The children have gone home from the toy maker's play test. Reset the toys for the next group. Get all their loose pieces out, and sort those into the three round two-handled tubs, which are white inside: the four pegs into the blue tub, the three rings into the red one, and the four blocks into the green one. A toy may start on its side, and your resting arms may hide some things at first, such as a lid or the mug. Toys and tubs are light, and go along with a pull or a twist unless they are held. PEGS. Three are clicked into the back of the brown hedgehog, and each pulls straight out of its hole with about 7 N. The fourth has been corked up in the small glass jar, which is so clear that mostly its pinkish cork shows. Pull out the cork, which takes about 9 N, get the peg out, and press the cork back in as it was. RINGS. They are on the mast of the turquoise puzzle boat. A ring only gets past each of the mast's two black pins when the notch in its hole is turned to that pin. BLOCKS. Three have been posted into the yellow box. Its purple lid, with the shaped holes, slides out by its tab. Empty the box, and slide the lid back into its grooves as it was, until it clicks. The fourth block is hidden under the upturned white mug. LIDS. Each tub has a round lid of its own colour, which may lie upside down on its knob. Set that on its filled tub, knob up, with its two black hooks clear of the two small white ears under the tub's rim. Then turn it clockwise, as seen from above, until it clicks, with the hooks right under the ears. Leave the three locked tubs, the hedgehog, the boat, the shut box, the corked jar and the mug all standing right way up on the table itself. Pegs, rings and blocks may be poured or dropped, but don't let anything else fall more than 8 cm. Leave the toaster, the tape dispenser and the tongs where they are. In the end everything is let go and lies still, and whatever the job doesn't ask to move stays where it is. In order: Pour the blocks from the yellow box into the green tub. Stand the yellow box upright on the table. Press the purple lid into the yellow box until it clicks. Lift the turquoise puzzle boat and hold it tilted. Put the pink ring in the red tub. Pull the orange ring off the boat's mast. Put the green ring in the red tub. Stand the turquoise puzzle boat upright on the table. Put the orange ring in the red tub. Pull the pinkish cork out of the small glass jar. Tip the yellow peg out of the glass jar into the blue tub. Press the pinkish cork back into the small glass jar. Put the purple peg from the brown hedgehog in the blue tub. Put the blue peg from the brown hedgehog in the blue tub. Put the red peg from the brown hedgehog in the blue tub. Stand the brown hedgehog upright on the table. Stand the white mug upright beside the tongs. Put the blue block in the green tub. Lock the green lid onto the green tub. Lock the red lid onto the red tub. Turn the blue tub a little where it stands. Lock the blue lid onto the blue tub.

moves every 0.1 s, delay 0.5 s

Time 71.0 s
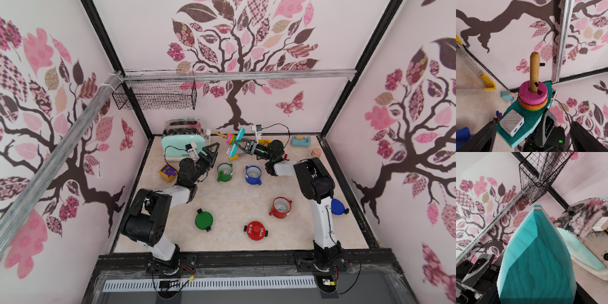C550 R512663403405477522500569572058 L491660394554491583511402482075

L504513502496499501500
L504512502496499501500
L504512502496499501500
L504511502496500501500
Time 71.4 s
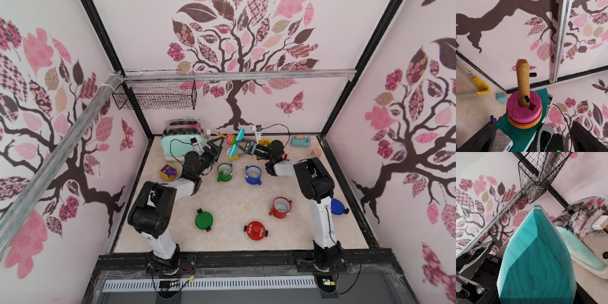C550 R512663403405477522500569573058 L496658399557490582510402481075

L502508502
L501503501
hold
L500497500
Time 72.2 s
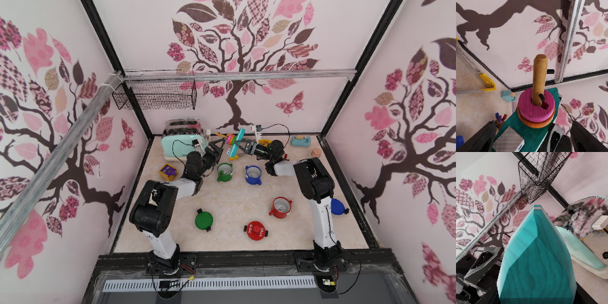C550 R512663403405477522500569573058 L497662399556495583512402486075

hold
L505497506501500501500
L510495514500500502500
L515496520
L516502522
L513508518497500502500
L511511515497499502500
L506509509
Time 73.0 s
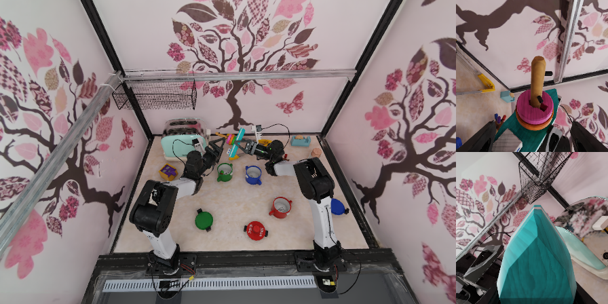C550 R512663403405477521500569573058 L498660401556493582512402484075

L503506505
L500505502
L499504501
L499504501
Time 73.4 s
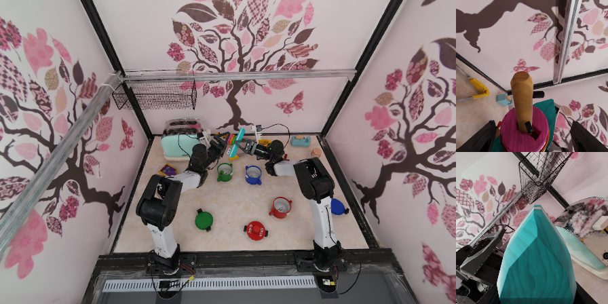C550 R512663403405477521500569573058 L503659407557494582512402484075

L499504501
L500504501
L500503501
L500503501
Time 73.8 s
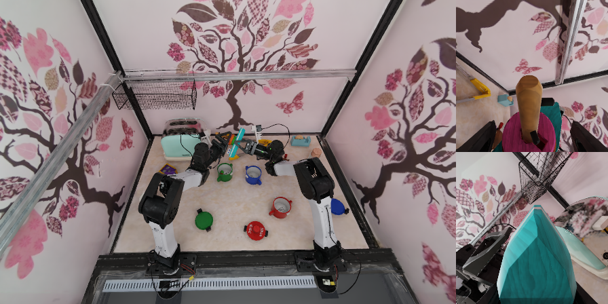C550 R512663403405477522500569573058 L504660408557495582513402485075

L500502500
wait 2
L500500500500501500460
L500500500500501500460
L500500500500501500460
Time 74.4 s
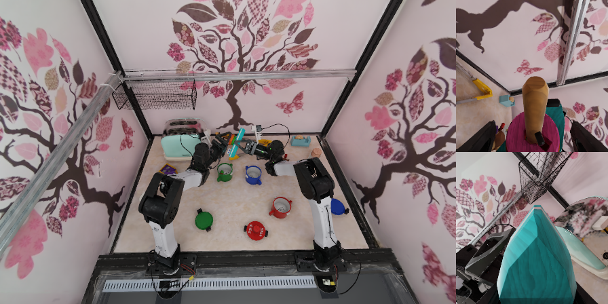C550 R512663403405477522500569573058 L504661409556496583514402485075

L500501500500500500460
L500500500500500500460
L500500500500500500460
hold
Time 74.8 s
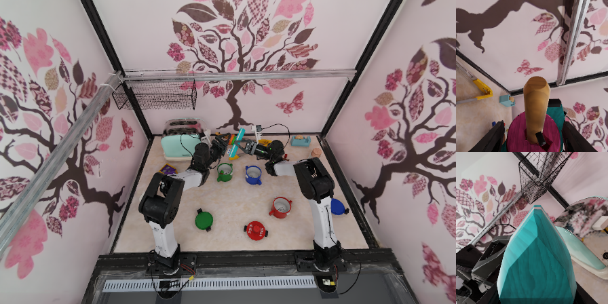C550 R512663403405477522500569573058 L504660409556495582514402485049

hold
hold
hold
L500500500500500500515
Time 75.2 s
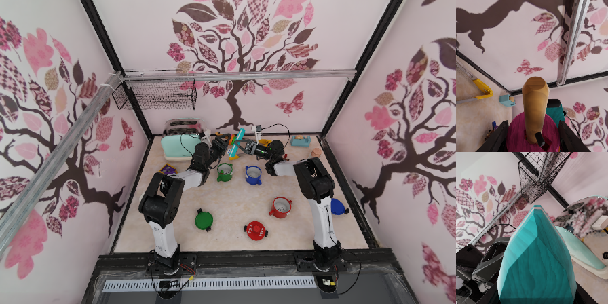C550 R512663403405477522500569573058 L504661409556496582514402485049

L500500500500500500515
L500500500500500500514
hold
hold
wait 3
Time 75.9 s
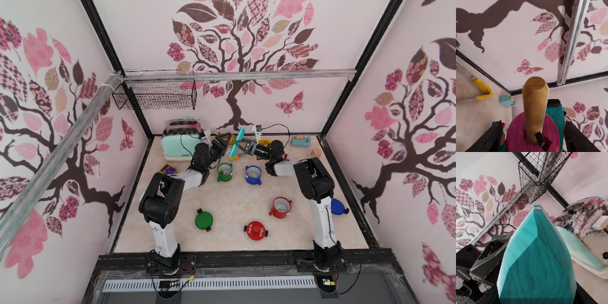C550 R512663403405477522500569573058 L504661409556496582514402485062

hold
hold
L498499500
L497499501
L497499500
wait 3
L499499499500501500460
L499499499500501500460
L499499500500500500460
L499499500500500500460
L499499500500500500460
hold
hold
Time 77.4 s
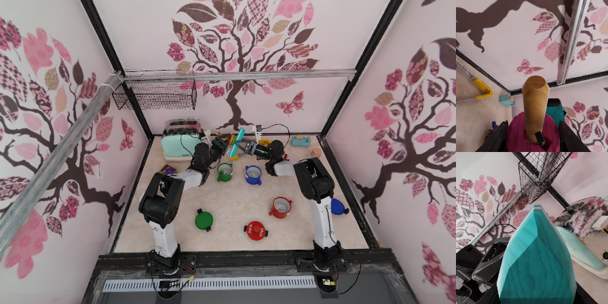C550 R512663403405477522500569573058 L504661408557496582514402485049

hold
hold
L499499500500500500515
L499499500500500500515
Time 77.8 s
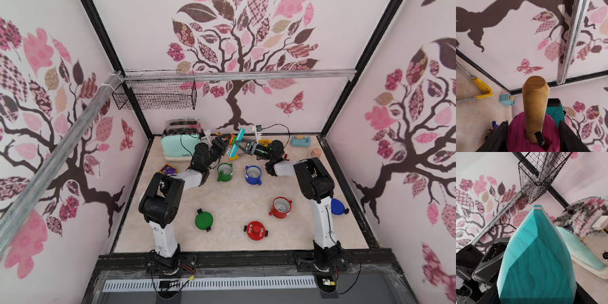C550 R512663403405477522500569573058 L504661408557496582514402485049

L499499500500500500514
L500498500
L501497499
L501497499
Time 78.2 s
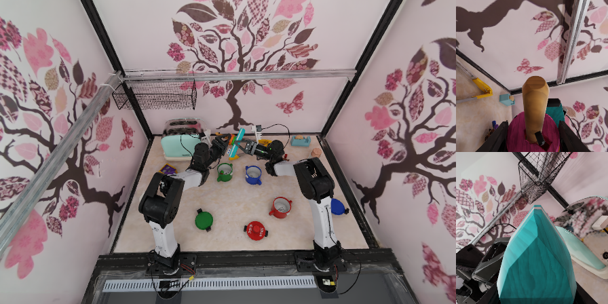C550 R512663403405477522500569573058 L504661408557496582514402485049

L501497499
L501497499
L501497499
L501497499
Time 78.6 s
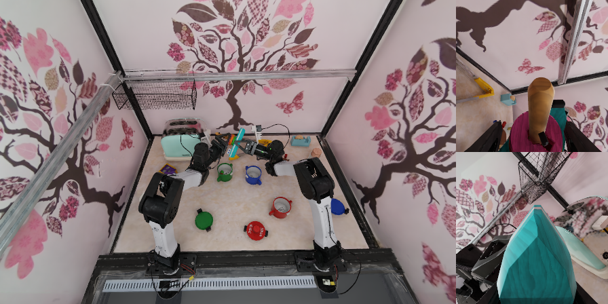C550 R512663403405477522500569573058 L503661409557497582514402486063

L500497500
L500497500
L501497499
L501497499
L500498500
L500498500
L500498500
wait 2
L499499500
L497498501
L497499501
L497499501
L497499501
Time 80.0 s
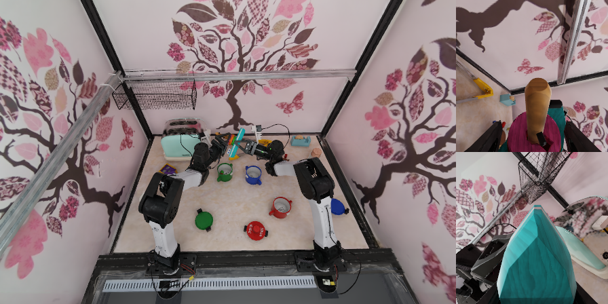C550 R512663403405477522500569573058 L504661408557496582514402485063

L497498501
L497499501
L497499501
L498499501
hold
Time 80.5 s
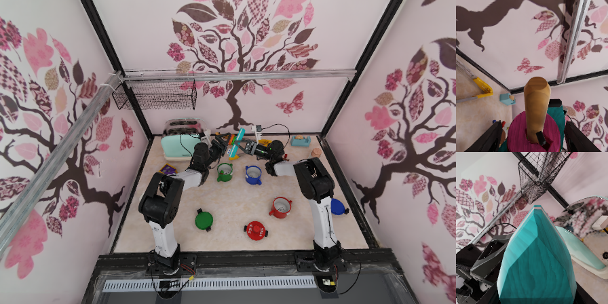C550 R512663403405477522500569573058 L504661408558496582514402485063

hold
hold
L500499500500500500460
L500499500500500500460
L500500500500499500460
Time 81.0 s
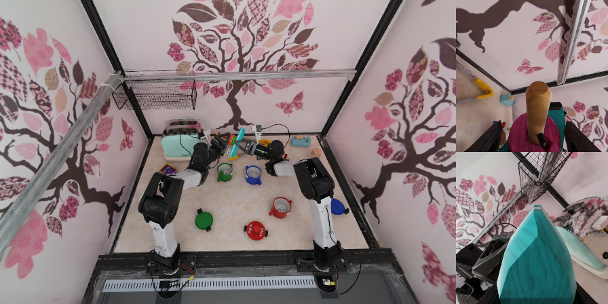C550 R512663403405477522500569573058 L503661409557496582514402485063

L500501500499499500460
L500501500499499500460
hold
hold
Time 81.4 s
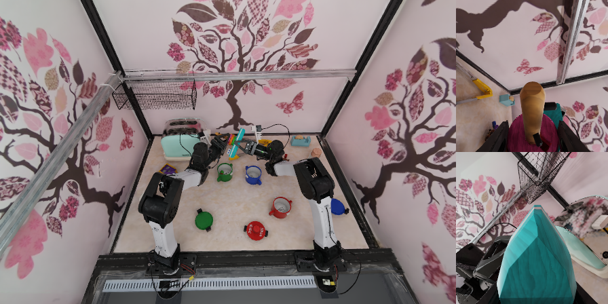C550 R512663403405477522500569573058 L503660409557495582514402485049

hold
hold
L500501499500500500520
L500501500500500500520
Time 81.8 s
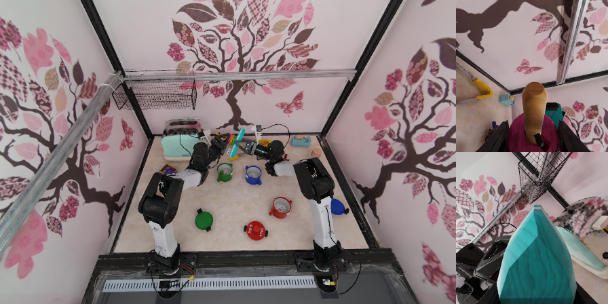C550 R512663403405477522500569573058 L503660409557496582514402485049

L501501500500500500518
hold
hold
hold
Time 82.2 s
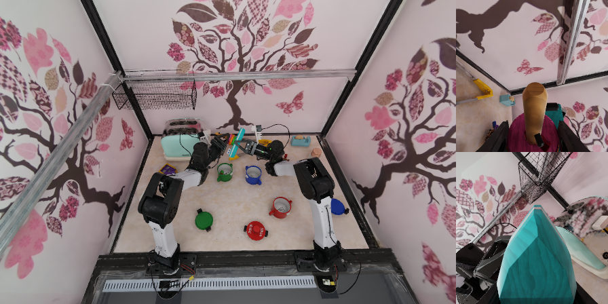C550 R512663403405477522500569573058 L503660409557496582514402485049

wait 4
L494501491
L488502482500501500500
L481503473
L476500470
R506498504508504497490 L479497475499499501500
R513496508515507495490 L486497480497498503500
R516495510517508495490 L497499489495499504500
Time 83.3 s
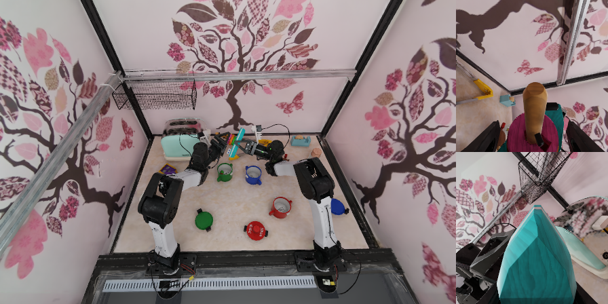C550 R512663403405477522500569573058 L502661407557497582514402486067

R517493510515507496490 L502506496493499505500
R511493505510505497490 L512514507493501503506
R504494501507502498490 L520513515495504501506
R500494498504501499490 L523509518499505499506
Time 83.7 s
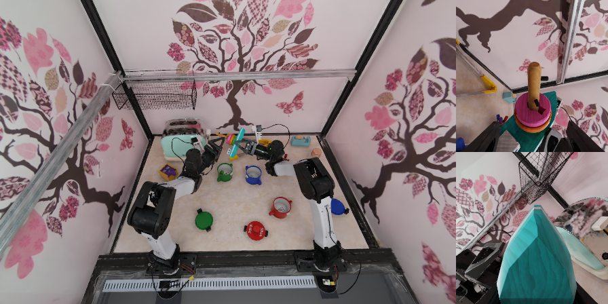C550 R513663404405477522502565576058 L495658399555496583514402485067

R499494498 L522514518499505499500
R499494498 L514514512498504499500
R499494498 L510508506499503499500
R499495498 L506503503
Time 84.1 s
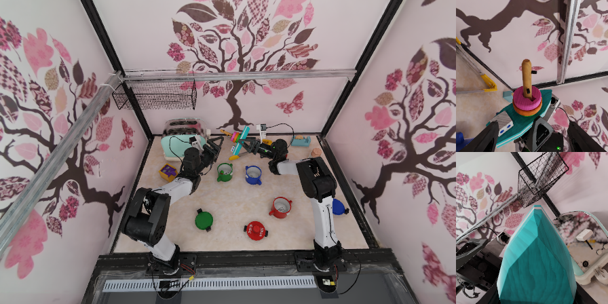C550 R518662407406477526509557582058 L497656399555498583516402487072

R499498499 L506504502
L506505502
R500504501 L506505502
R500504501 L505506502
